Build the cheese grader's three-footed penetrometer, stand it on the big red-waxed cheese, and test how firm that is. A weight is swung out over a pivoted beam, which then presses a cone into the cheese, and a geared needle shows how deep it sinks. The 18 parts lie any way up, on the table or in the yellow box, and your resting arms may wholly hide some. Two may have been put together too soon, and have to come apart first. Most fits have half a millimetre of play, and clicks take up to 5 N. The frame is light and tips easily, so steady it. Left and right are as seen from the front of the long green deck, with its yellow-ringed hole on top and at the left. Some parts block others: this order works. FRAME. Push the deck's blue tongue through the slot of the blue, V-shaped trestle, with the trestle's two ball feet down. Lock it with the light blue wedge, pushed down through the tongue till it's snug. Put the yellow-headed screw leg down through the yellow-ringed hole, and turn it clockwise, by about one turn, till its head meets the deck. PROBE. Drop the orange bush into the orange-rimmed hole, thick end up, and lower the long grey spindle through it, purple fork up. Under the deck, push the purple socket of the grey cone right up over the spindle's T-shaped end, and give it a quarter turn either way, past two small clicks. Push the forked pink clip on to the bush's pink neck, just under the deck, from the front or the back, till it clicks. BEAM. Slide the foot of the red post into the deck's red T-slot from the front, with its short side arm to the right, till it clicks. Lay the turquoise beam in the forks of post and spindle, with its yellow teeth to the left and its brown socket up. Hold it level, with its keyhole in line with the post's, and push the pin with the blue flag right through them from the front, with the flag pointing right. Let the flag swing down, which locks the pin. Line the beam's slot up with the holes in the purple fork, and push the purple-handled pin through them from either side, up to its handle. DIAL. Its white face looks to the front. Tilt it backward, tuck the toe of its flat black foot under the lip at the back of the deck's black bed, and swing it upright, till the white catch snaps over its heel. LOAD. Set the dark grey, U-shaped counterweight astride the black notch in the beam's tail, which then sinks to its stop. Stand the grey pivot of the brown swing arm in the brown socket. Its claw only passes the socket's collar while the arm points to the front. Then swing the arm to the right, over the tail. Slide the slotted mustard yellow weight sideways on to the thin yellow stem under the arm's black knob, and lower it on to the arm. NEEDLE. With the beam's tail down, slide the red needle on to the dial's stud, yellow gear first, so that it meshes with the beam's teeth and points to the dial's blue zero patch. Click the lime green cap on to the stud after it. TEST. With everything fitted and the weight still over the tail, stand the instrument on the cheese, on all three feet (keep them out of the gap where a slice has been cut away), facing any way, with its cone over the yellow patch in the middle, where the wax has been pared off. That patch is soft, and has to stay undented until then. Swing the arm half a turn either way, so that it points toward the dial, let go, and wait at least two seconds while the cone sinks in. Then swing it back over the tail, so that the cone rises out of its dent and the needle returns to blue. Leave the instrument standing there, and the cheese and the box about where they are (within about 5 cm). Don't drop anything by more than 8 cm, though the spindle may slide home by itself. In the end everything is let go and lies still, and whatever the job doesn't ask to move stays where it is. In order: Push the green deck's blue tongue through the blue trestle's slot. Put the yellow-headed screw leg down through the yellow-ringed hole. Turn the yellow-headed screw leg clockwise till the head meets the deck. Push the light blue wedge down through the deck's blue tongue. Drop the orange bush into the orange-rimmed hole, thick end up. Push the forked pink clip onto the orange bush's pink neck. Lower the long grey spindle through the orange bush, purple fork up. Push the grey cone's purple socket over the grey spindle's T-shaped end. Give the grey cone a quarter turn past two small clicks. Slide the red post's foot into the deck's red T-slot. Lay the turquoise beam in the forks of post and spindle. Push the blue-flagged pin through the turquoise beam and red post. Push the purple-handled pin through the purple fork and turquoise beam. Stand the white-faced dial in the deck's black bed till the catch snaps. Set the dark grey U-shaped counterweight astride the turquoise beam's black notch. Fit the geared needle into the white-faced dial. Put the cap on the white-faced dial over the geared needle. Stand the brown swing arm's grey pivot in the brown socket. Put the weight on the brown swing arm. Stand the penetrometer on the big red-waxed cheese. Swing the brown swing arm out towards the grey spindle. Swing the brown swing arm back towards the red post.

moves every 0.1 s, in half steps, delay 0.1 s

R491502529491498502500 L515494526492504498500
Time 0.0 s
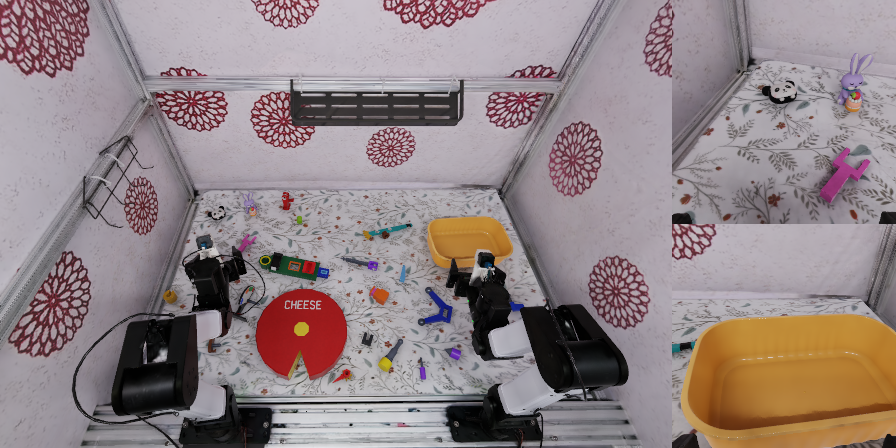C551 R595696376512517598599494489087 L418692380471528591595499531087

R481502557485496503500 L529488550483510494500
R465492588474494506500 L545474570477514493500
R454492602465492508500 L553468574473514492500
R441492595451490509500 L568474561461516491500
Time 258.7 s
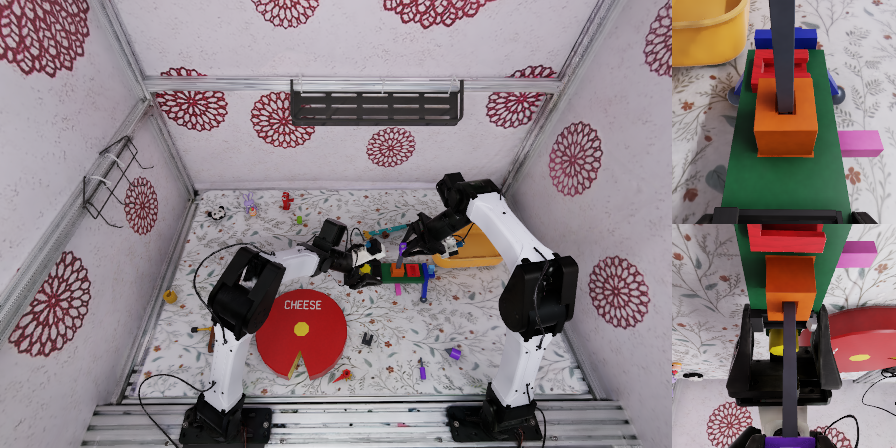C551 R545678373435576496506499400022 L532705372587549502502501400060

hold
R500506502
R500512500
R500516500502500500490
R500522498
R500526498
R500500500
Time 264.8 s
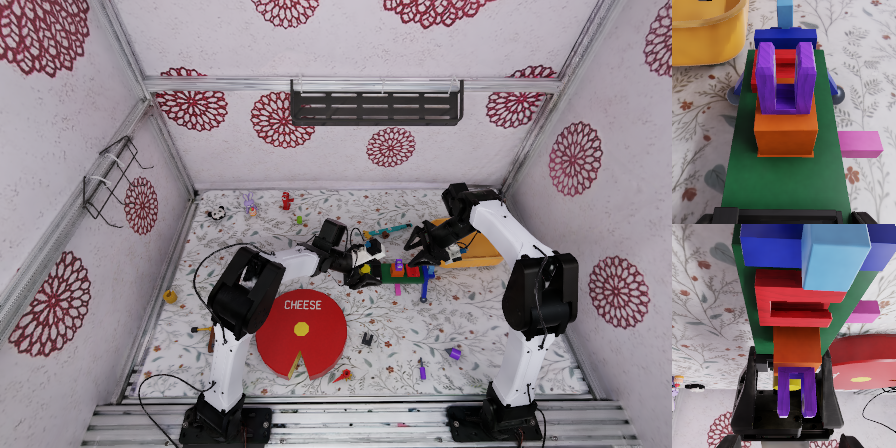C551 R550686373435576497506501400046 L532705372587549502501501400060

R541508454499510498500
R544524432499514496500
R546520435508518494500
R545518447512520493500
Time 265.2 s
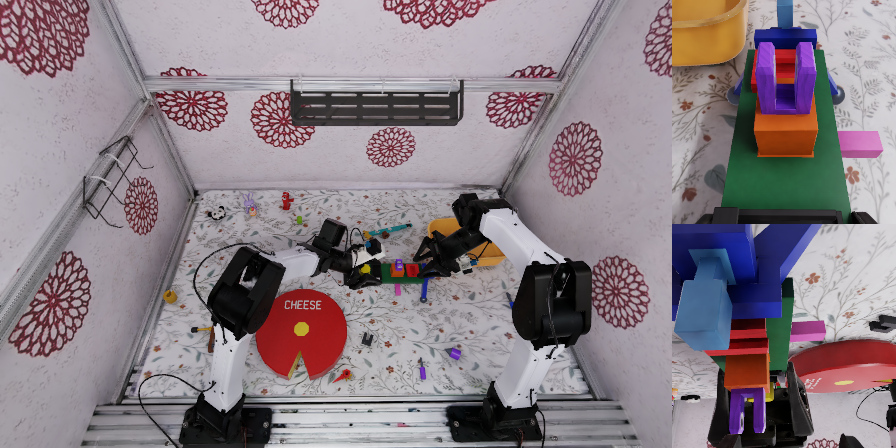C551 R556689364436577494502495400046 L532705372587549502501501400060

R546522451512522491500
R548528454512524491500
R549532450511524490500
R538522468510520492500
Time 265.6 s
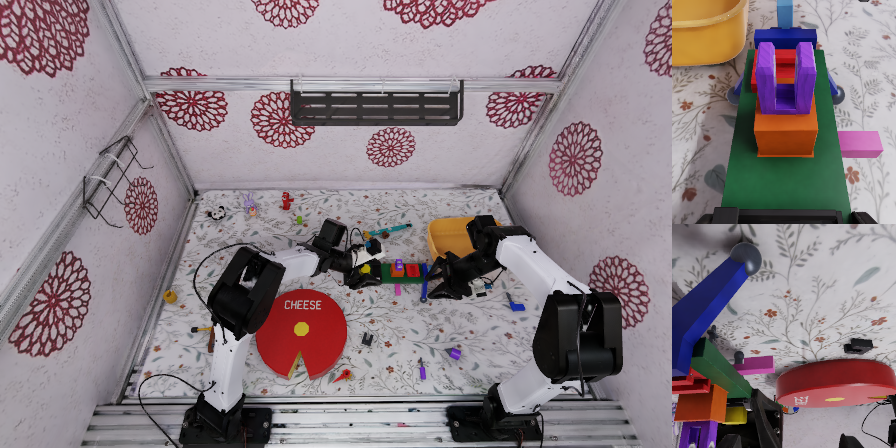C551 R562694352439579502492496400046 L532705372587549502501501400060

R538522470510520492500
R541526464508520492500
R547536447506522491500
R539524464506518493500
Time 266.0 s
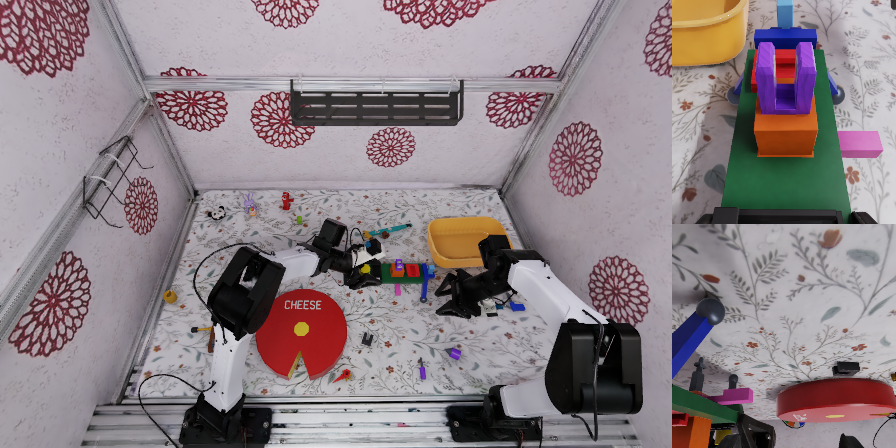C551 R567698343442581508483498401046 L532705372587549502501501400060

R538524462506518493500
R541528458504518491500
R547538439502522490500
R537528455504516491500
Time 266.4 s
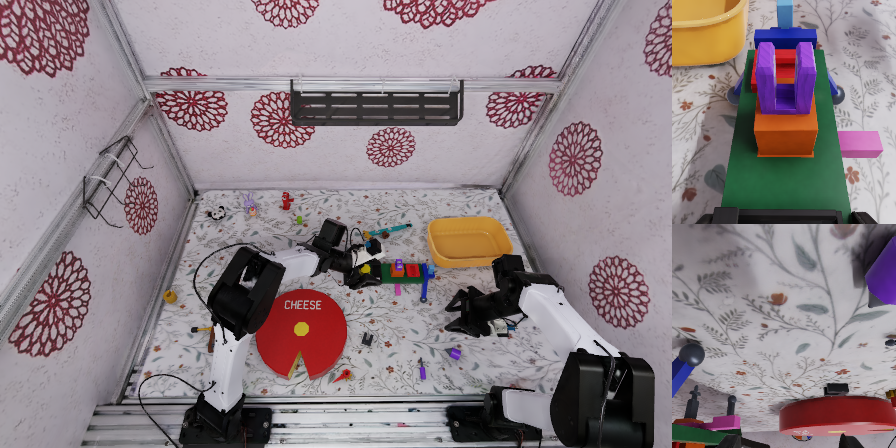C551 R573702335445583514474498404046 L532705372587549502501501400060

R534526461504514493500
R529524462502510492500
R530528458500510492500
R526524459499508494500
